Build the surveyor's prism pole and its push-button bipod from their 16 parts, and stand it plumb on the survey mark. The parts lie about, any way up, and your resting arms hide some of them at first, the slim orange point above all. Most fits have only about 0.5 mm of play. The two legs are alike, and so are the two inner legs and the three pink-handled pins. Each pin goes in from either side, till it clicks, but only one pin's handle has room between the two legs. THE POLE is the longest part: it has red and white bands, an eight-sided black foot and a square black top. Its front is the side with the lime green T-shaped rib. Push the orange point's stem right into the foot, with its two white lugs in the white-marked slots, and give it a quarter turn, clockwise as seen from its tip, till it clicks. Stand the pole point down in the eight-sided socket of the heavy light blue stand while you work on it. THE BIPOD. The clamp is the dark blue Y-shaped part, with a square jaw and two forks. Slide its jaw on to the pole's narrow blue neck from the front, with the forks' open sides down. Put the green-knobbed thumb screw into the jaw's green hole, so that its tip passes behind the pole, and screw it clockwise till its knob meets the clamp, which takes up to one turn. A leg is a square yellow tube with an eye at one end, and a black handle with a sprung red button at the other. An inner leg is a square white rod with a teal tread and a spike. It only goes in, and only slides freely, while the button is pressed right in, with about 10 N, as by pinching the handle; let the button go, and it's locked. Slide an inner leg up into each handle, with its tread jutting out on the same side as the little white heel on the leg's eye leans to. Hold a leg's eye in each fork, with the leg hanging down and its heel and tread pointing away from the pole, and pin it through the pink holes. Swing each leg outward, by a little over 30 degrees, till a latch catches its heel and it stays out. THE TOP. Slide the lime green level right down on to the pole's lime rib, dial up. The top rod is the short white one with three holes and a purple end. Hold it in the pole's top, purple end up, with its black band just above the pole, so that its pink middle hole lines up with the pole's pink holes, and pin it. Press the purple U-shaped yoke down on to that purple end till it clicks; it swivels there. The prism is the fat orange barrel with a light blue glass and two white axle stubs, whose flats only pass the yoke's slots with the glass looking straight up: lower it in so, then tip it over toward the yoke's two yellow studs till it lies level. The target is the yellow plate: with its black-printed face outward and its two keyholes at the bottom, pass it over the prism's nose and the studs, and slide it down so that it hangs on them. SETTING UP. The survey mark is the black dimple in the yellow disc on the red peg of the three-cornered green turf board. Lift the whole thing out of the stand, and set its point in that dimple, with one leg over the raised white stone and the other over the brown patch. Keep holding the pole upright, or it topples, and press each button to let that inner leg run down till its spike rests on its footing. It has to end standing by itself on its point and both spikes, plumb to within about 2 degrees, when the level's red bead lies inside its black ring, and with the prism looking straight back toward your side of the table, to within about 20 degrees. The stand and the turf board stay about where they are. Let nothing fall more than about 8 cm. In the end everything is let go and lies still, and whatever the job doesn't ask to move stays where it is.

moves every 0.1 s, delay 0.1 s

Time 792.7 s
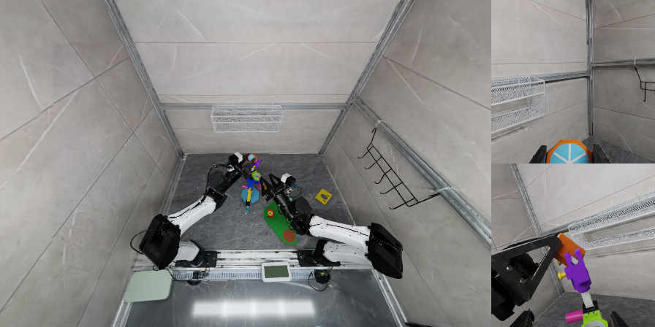C550 R522642349448474581574533558060 L507628367569466564569505428033

L496501495508502491490
L495501495508502491490
L495501495507501490490
L495501495507501491490
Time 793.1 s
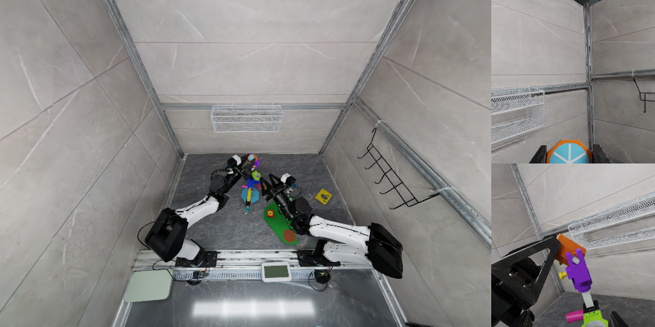C550 R522642349448474581574533558060 L507628367567457560569505428033

L495501495507501491490
L495501495506502493490
L496500494505502494490
L496500494503501496490
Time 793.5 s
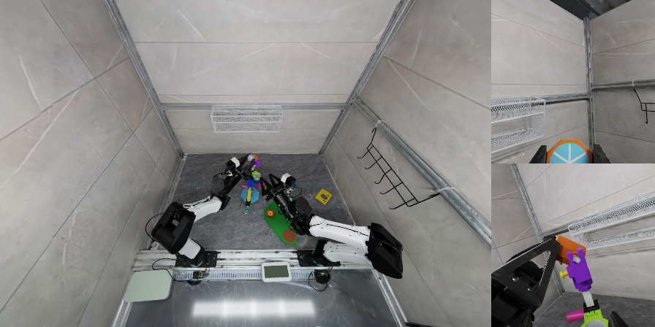C550 R522642349448474581574533558060 L507629367564449558569505428033

L496500495502501497490
L497500495501501497490
L497500496501501497490
L498500497
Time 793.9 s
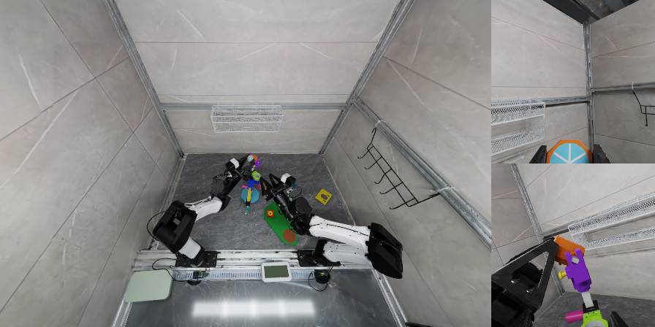C550 R522642349448474581574533558060 L506629366563448557569505428033

L499500498
hold
hold
hold
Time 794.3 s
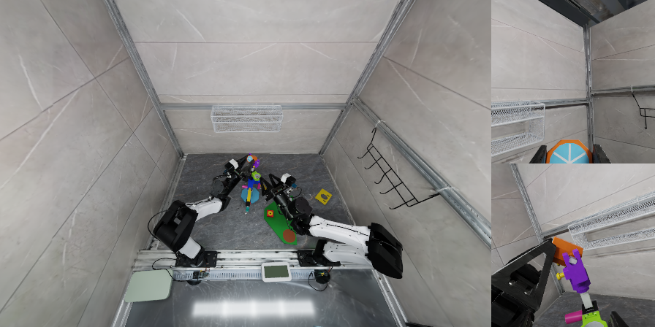C550 R522642349448474581574533558060 L506629366563447557569504428033

hold
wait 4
L501499499
L501499499500500501521
L500499500500500501521
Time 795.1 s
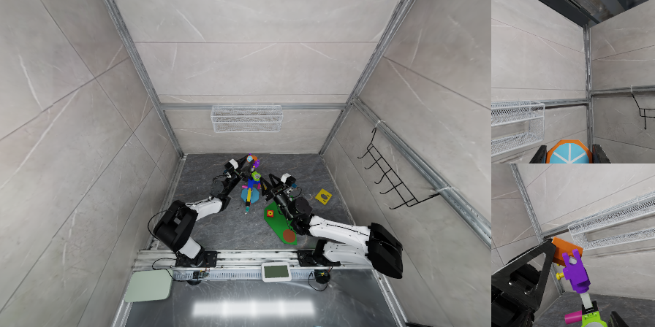C550 R522642349448474581574533558060 L506629366563447557569504427034

L500499500500499501519
hold
L500498499
L499497499
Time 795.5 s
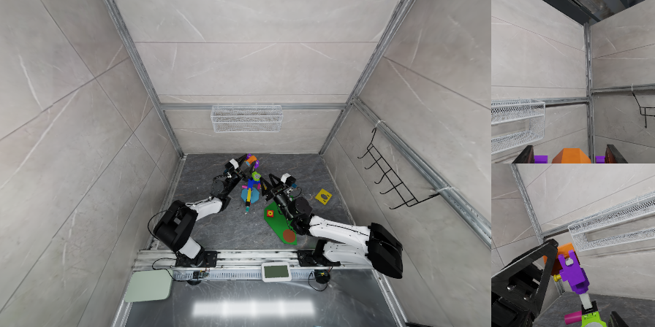C550 R522642349448474581574533558060 L506630366563448557569504428053

R506504501499502499500 L497498497
R511508502497503497500 L496499495
R523516505494507494532 L493501493
R533521507491510492532 L491499490
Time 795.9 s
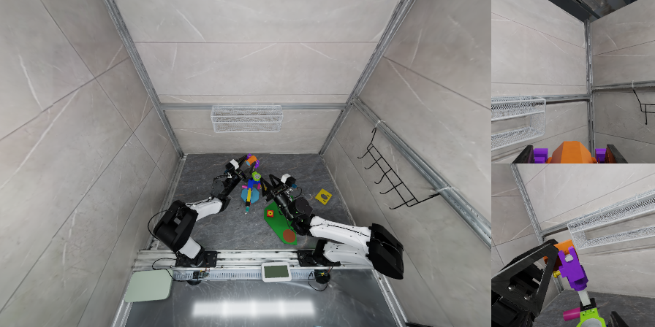C550 R523643348448476582575533557067 L506632366563449558569504428053

R532521509491510492517 L491495489503501498500
R534527511489512491500 L488494487504501497500
R535533512487512490500 L486495484505501497500
R535535511487512490500 L486495483505501497500
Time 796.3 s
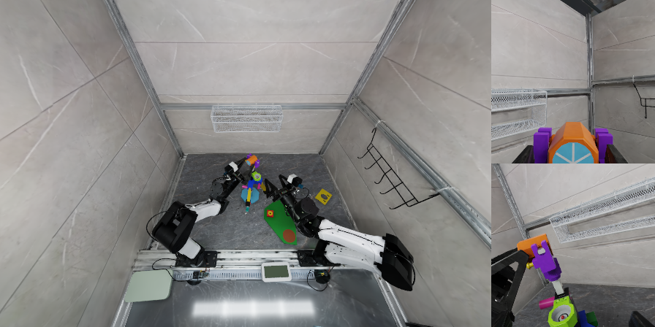C550 R534648350455486588583531547091 L504636365564452560570503429053

R537535511487513490500 L487493482505502497500
R538536510486513491500 L487491482506502496500
R535534509486512491500 L489491483506502496500
R537534509485512492500 L492489486506502496500
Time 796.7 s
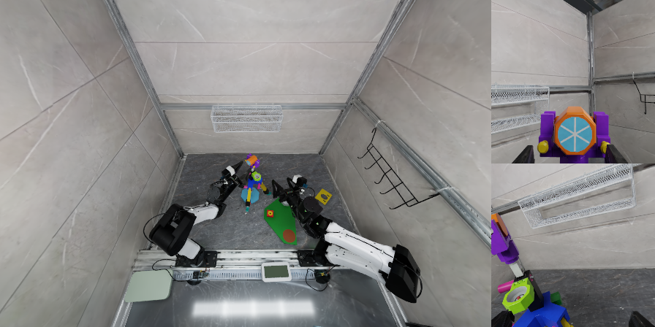C550 R544654352464498593589529535091 L501638362563452561570503429053

R538535508485513492500 L495486489505503497500
R536533508486512493500 L495485490505503497500
R537532507486512494500 L496486491505502497500
R538533507485513494500 L497488492504502497500
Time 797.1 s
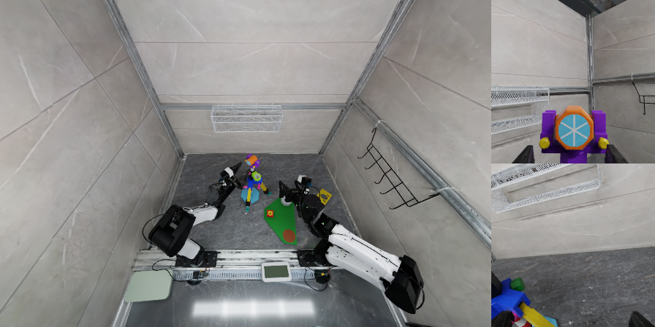C550 R556663355477514596595526519091 L500638361563451560570504429053

R535529506486512495500 L498489493504502497500
R535529505486511496500 L498490493503502497500
R536527505486512497500 L498492495503502498500
R533522505488511498500 L499495497
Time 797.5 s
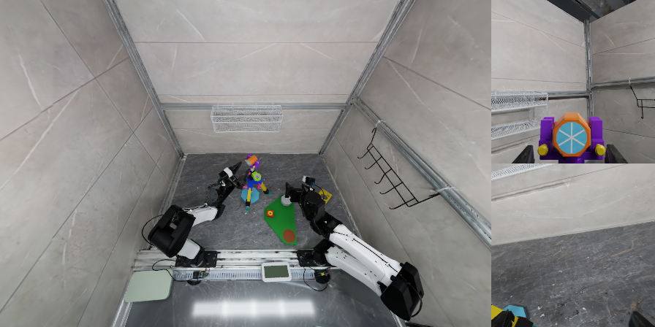C550 R566672357489527596597522505091 L499636360563448558569504428053

R532521505487510498500 L500498499
R533521506487511499500
R530516506488510499500
R531515507489511500500 L500501501
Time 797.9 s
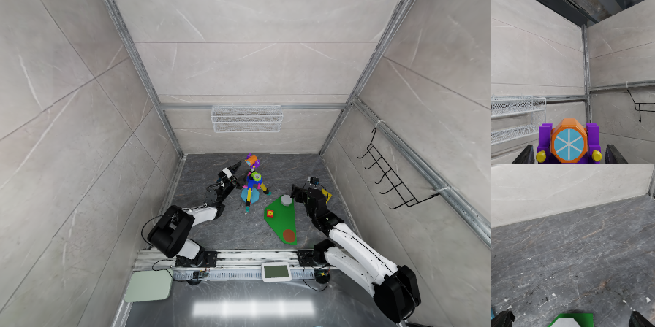C550 R579682358504543590598518487091 L499635359563447556569505427053

R532515508489511501500
R530513508490510501500
R531514507489511501500 L500501501
R531513508489511502500
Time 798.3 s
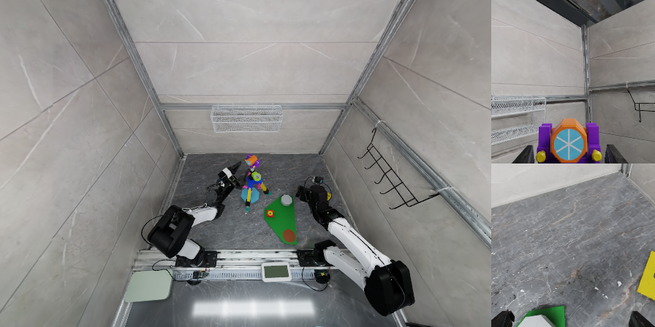C550 R588689359513553583596515475091 L499635359563447556569505427053

R529511508491510502500
R531513507490511502500
R532515507489511502500
R530512508491511502500
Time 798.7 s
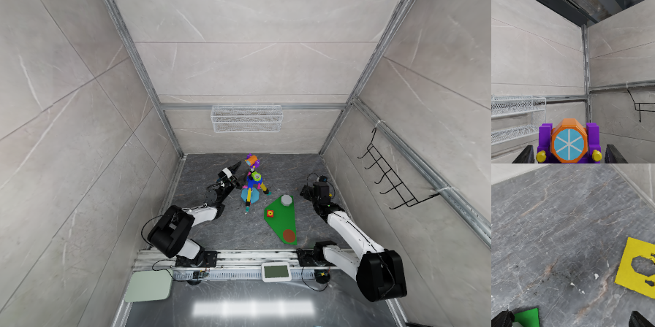C550 R599696361523565572591511461091 L499635359563447556569505427053

R531514508490511503500
R533515508490512503500
R530513508491511503500
R531515507490512503500
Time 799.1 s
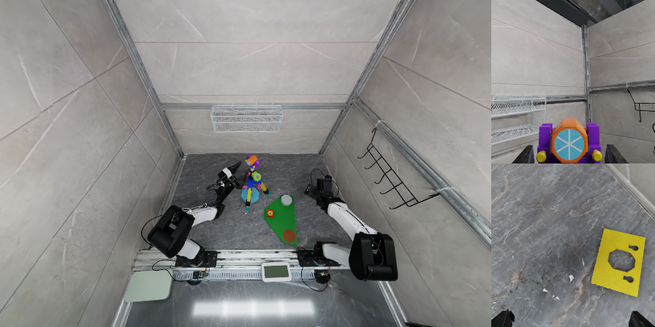C550 R608702362529573562586508450091 L499635359563447556569505427053

R531515506490512504500
R531514506491512504500
R528513504492511504500
R522511503492509503500
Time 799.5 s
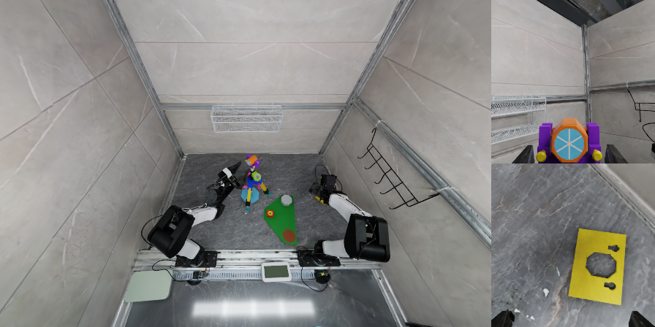C550 R618708364534581549578505438091 L499635359563447556569505427053

R520510503493508503500
R517508502494507503500
R515507500495506502500
R512505500496505502500
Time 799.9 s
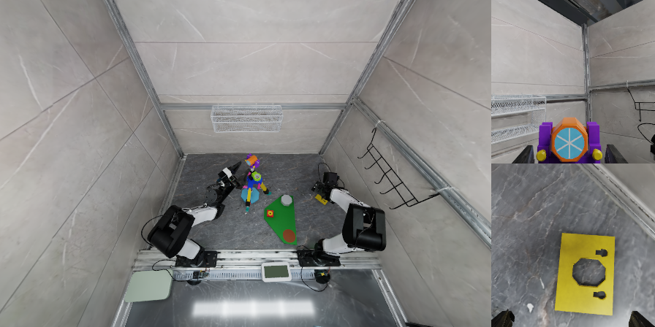C550 R622711365534584542575503434091 L499635359563447556569505427053

R511504500496504501500
R511504500496504501500
R511505500496505502500
R512505500496505502500
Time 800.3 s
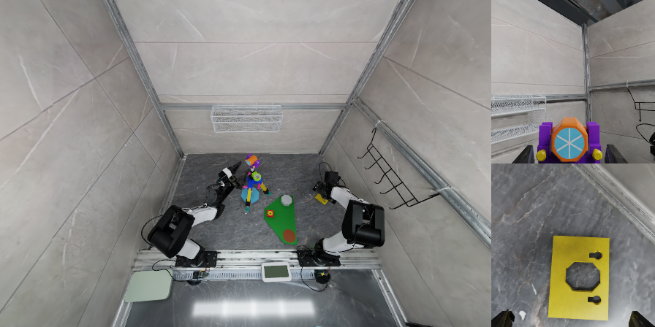C550 R625713366535586539572502431091 L499635359563447556569505427053

R510504500497504501500
R507502499498503501500
R505501499
R504500499
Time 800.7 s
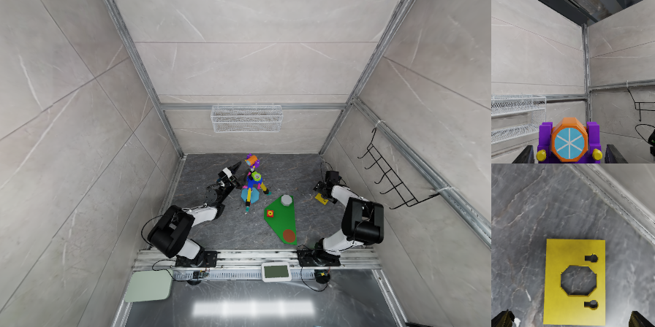C550 R626714366535586537571501430091 L499635359563447556569505427053

R505500499
R505500499
R504500499
R502501499
hold
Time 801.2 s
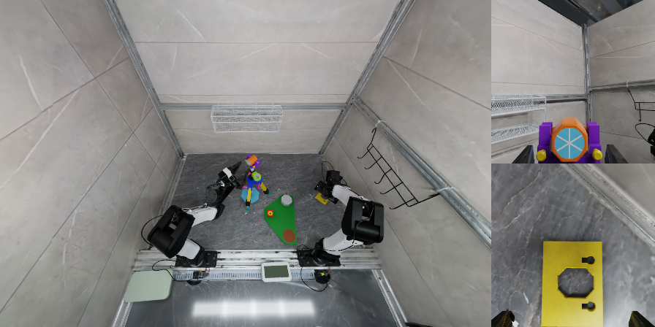C550 R627713366535587536570501429091 L499635359563447556569505427053

hold
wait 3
R502506502
R504513504
R506521506
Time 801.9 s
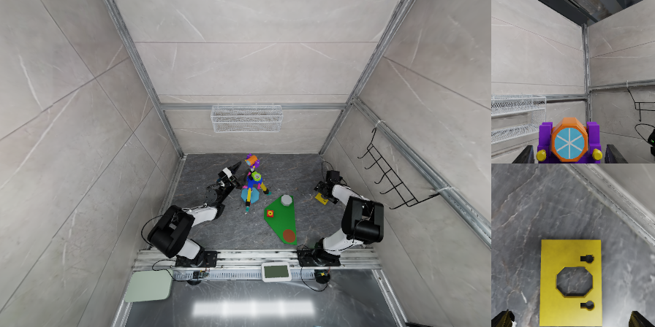C550 R628715365534588534570500428091 L499635359563447556569505427053

R506522507
R505520507
R503516504
R502515503
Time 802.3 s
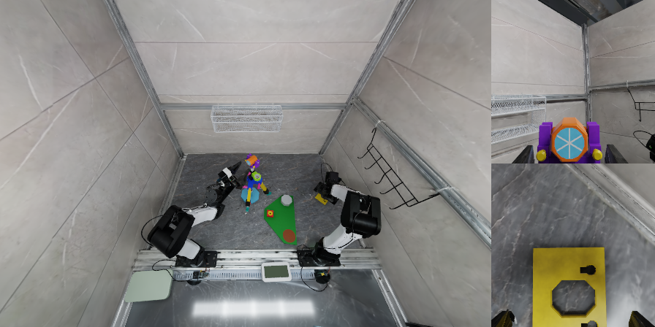C550 R630721368535587534568501427091 L499635359563447556569505427053

R501514502
R500514501
R500514499500499499500
R500514499
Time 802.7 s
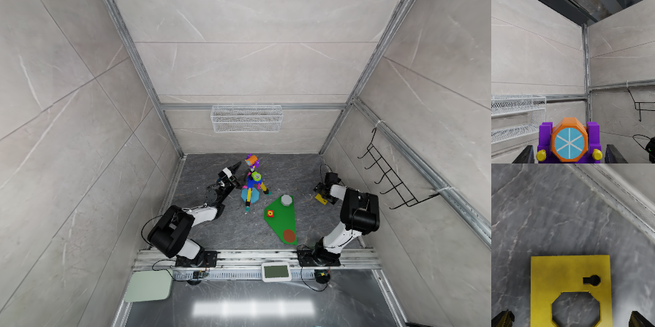C550 R631723369535587535568501427091 L499635359563447556569505427053

R500514499
R500512498
R500509497
R500507496
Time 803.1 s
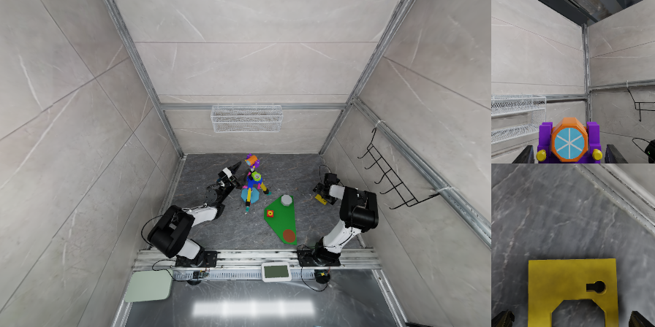C550 R631726370535587535568502427091 L499635359563447556569505427053

R499506496
R499507495
R499507495
R499506496
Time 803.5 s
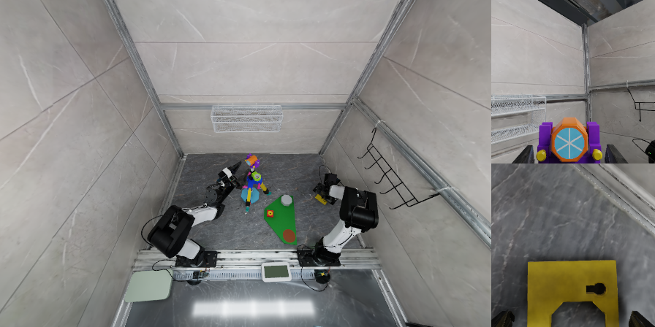C550 R631727369535587535568502427091 L499635359563447556569505427053

R500502498
hold
hold
hold
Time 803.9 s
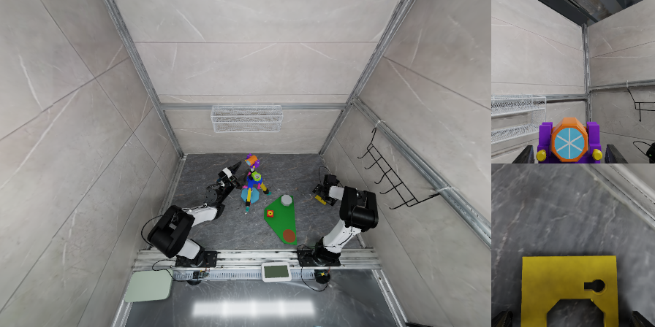C550 R631728369535587535569501428091 L499635359563447556569505427053

hold
R500500500500500500460
R500500500500500500460
R500500500500500500460
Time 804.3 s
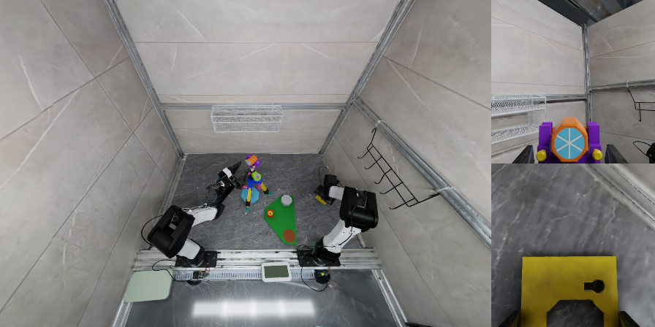C550 R631728369535587535569501428072 L499635359563447556569505427053

R500499500500500500460
R500499500500500500460
R500499500500500500460
R500495500 L500502494500498502500
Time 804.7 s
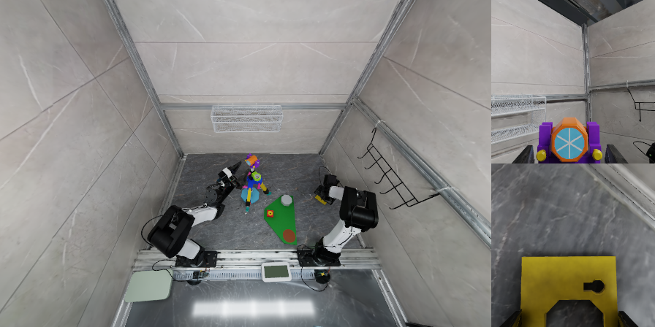C550 R631728369535587535569501428071 L499635359563447556569505427053

R499490500 L499503487501497503500
R498477500 L505508477501494508540
R497465500501500501490 L512513471500491513540
R489454501503499505490 L525517473499490518524
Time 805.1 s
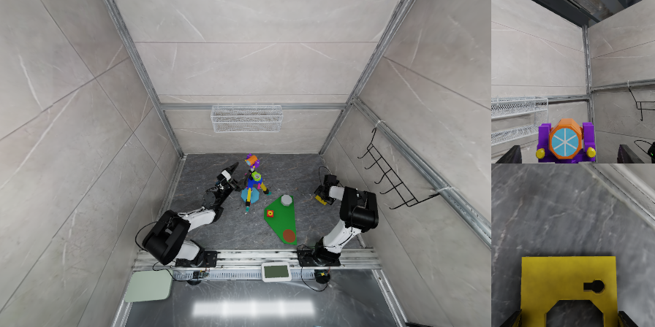C550 R630726367535588533569500428071 L499634352563448557570509430092

R481449502506497508490 L530521481497488523500
R481462501505497508490 L524524496496489520500
R473470497505496511490 L524527501496489522500
R466473496505496515490 L524523501497489522500
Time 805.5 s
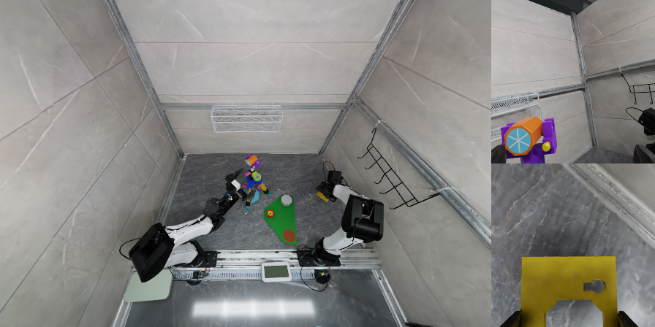C550 R627714367530587538570507429071 L506637345567459562573520435095

R463473496506495515490 L525515496499492520500
R458468497507495517490 L523507493501493519500
R456468496506494518490 L522507494502493520500
R458472495505494518490 L521509493502494519500
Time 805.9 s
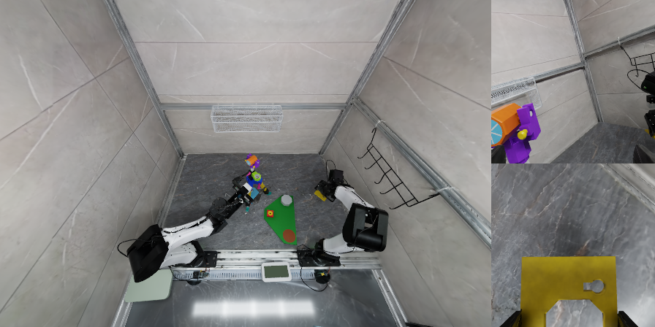C550 R619707366519588544571518432071 L513640342570470565572531437095

R457470495505494519490 L521509493503495520500
R456466496506494520490 L521509493504495521500
R458466497506494519490 L519506492504496519500
R456464497505493519490 L520505492505497519500
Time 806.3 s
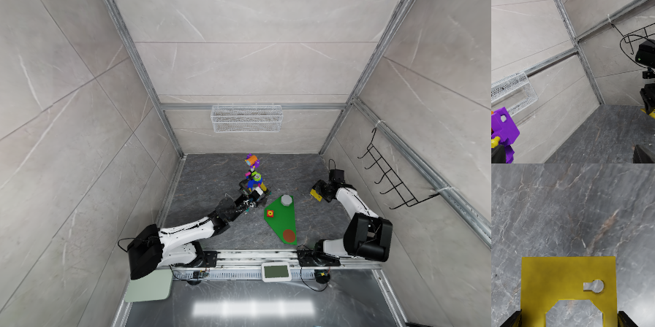C550 R608700363501588548570534437071 L520643339572483567566547441095

R454464496504493520490 L520507492506497520500
R456466495504493519490 L519506493506497518500
R455464494503493520490 L521509495507499519500
R454463492502492521490 L523513498507500520500
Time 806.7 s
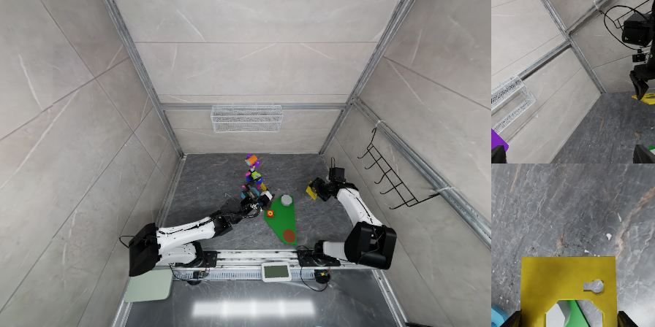C550 R597693361485585550567546442071 L525643336573491568558560445095

R457464494502493520490 L522513499507501518500
R455463492502492520490 L523512500509503517500
R454462490501492521490 L523512501510504516500
R456463490501492520490 L523509502509505514500
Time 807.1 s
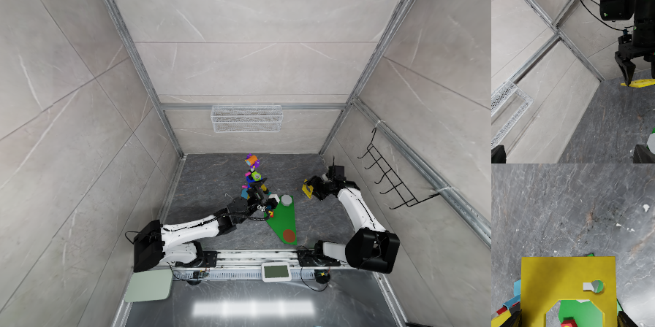C550 R587686360468581549562557446071 L530648337574500567546573449095

R455461490500492521490 L520506501508505511500
R454461489499491521490 L517503500507505508500
R456463489499491520490 L514501499506505506500
R456462488499491521490 L512500499504504504500
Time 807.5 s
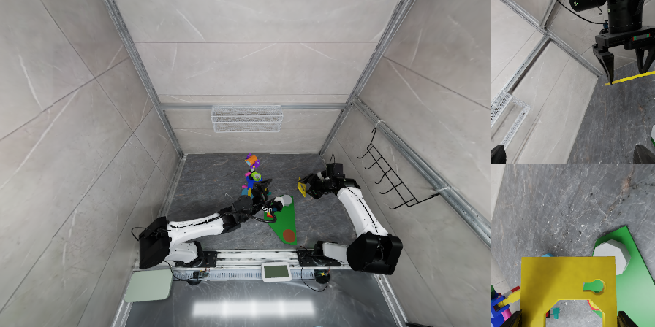C550 R576678358453575546556566450071 L534651337576503564537580452095

R455461487498490521490 L510498498503503502500
R458461488498491520490 L508497499502503501500
R456459487497490520490 L507497499
R456461487496490520490 L507497499
